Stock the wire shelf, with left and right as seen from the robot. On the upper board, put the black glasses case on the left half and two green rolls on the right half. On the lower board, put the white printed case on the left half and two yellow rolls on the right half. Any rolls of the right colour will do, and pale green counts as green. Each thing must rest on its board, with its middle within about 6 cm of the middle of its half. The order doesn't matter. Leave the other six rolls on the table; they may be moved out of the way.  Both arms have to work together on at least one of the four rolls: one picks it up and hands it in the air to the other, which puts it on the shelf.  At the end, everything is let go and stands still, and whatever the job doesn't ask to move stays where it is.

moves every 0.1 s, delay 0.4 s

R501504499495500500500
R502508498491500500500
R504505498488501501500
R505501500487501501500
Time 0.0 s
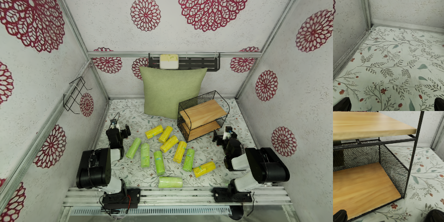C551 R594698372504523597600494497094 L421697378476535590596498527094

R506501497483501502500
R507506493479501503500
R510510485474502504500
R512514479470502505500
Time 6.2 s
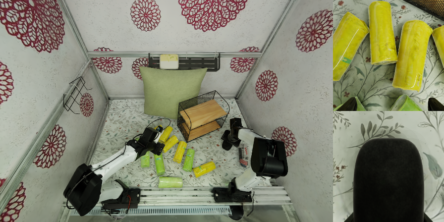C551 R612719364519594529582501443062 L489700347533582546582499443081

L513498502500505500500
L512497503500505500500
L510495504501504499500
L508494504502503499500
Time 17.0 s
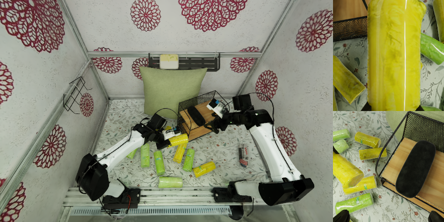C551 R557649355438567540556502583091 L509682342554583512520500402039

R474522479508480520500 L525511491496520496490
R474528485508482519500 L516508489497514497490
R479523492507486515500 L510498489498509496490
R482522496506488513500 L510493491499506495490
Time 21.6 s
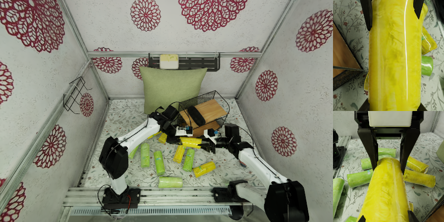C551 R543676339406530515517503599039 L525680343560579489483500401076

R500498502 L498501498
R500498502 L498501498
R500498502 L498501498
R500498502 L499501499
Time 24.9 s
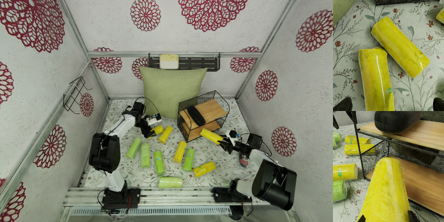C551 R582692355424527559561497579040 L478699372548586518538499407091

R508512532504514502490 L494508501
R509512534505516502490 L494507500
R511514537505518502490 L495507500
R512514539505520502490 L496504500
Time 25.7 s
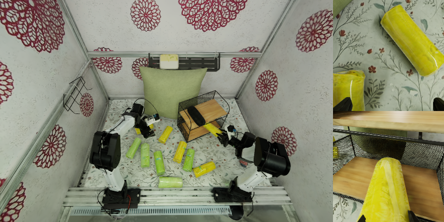C551 R587703373439523576578502562040 L476701374546586521542500409091

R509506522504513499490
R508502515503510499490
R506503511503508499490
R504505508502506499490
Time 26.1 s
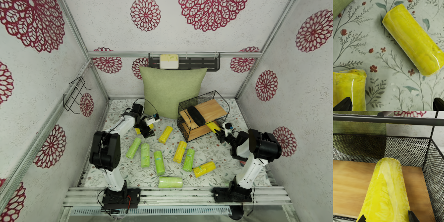C551 R589707383449520584586500552040 L476701374546586522542500409091

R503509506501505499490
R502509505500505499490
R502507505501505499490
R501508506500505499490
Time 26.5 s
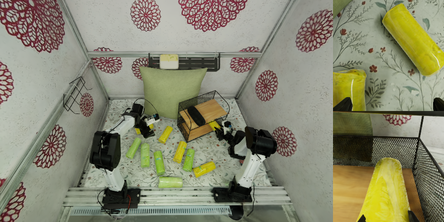C551 R591709388455519587589499546040 L476701374546586521542500409091

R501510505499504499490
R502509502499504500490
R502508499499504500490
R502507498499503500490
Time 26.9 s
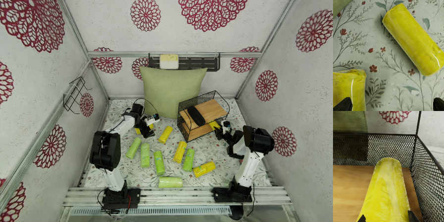C551 R591710390457518588590498544040 L476701374546586521542500409091

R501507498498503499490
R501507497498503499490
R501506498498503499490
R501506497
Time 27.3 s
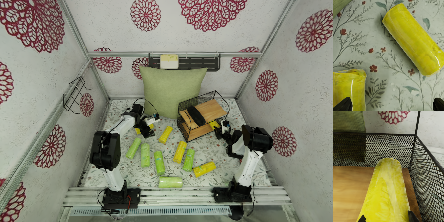C551 R591711391458518589590498543040 L476701374546586521542500409091

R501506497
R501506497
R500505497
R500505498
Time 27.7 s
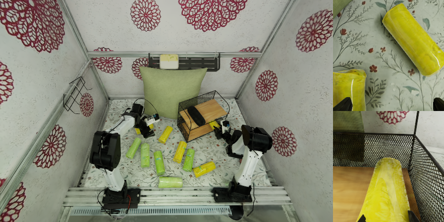C551 R591711391459518589591498542040 L476701374546586521542500409092

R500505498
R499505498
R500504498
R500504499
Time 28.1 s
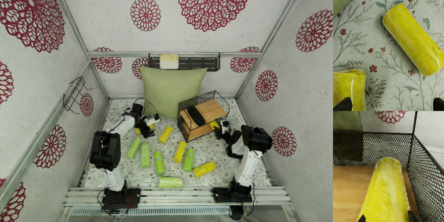C551 R591711391460518590591497541040 L476701374546586521542500409092

R499504499
R499504499
R500504499
R500504499
R499504499
R500504499
R500504499
R499504499
R499503499
R500503499
R499503499
R500501500499500500527
R501499501500501499527
R501498501500501499523
R501488504505501499500
R501481506508500498500
R501481506508500498500
R500475499507498499500 L492498504
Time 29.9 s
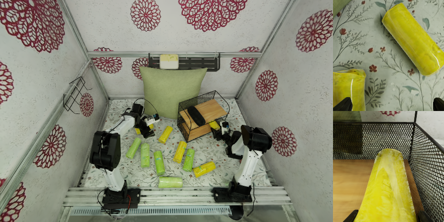C551 R591716389461525589592501540065 L476702374546586521542500409092

R500470492506497499500 L483495509
R500462483505495499500 L473494518
R500453479506493499500 L469490527502500500500
R501457486508494499500 L480489523504501500500
R497460482507491499500 L482498518503501499486
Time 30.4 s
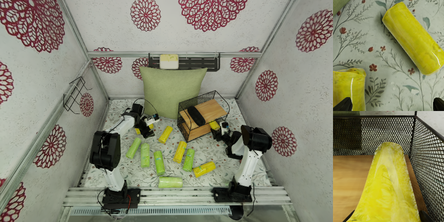C551 R591716388460526588591502540065 L474703374545587520544498410092

R493465476504488499500 L483506516503502499486
R492464473504488499500 L481509518502501499492
R486460472505485499500 L483515517503501499500
R479465470503482500500 L489517515505501499500
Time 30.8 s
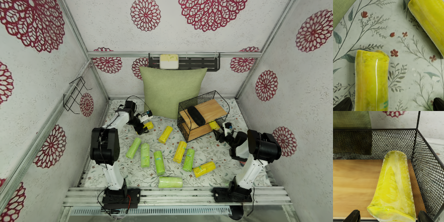C551 R591707381457526586590502544065 L464702380543587522547499412086

R478470469501482500500 L494517514506502499500
R474471469501481500510 L497521508504501499500
R471472468500480500510 L498525504502501498500
R474475473501482500506 L499521502
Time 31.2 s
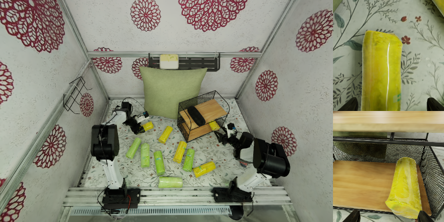C551 R588698373448526581584502554065 L457710383543588520548497413078

R472472475502481500514 L501512504502501498500
R468470475504480499514 L502502506503502499500
R471470478505481499507 L503497507504502499500
R469471476506480499505 L503496506504502499490
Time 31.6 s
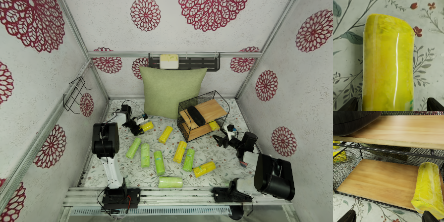C551 R582693363436529571575505566075 L455718383543588520549496413078

R467474475505479499505 L503496506503502499490
R472477479505483500500 L503496505503501499495
R472476482507483500500 L503497504502501499460
R473476486508484500500 L502497504502501499460
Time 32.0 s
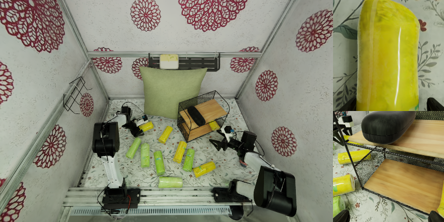C551 R573689356425531559563506577090 L455719383543588520549497413074

R472474489509484500500 L502497502501501499460
R480474494509488501500 L502498502501501499460
R484479497509490501500 L502498502501500499460
R486483499509491501500 L501498502501500499460
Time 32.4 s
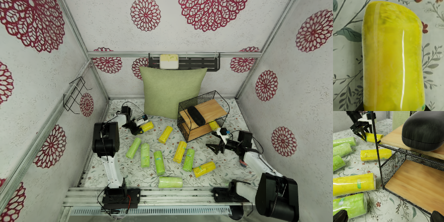C551 R564688349417533544549508587093 L455719384543588521548498412042

R485486500509492502500 L501498502
R487486501509493502500 L501498502
R489485503509494502500 L500498501
R490487503508494502500
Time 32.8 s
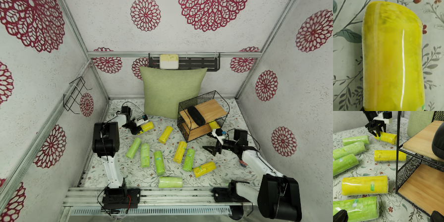C551 R558687347413534536540507591093 L456719384544587521548498412042

R490488503508494502500
R490487504509494502500
R492484505510495502500
R495483506510497502500
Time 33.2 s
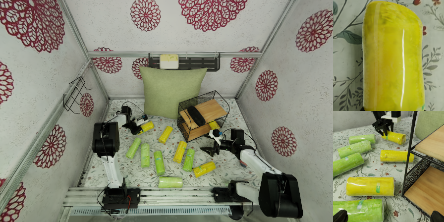C551 R555688345411535531536508593093 L456719384544587522548498412042

R497482506510497502500
R498482506510498502500
R497482506510498502500
R497482506510498503500
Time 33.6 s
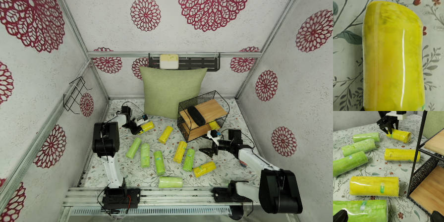C551 R553690345411535528533509594093 L456719384544587522548498412042

R498483505509498502500
R498485503507498502500
R499488502504499502500
R499493501
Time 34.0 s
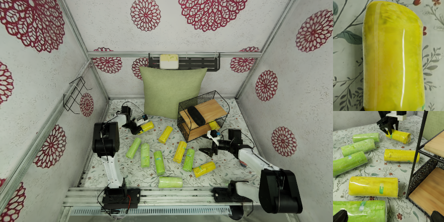C551 R553689345410534528532506594093 L456719384544587522548498412041

hold
hold
hold
hold
